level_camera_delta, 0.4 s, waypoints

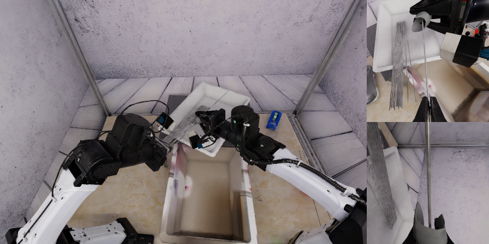R 37 504 488, -69 16 71, -11 -99 11, 21. L -67 505 355, 54 64 55, 71 0 -71, 3. Camera 883, -3 74 68, 100 4 0

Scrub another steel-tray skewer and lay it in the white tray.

R547502552499499500497 L492502493498500502497
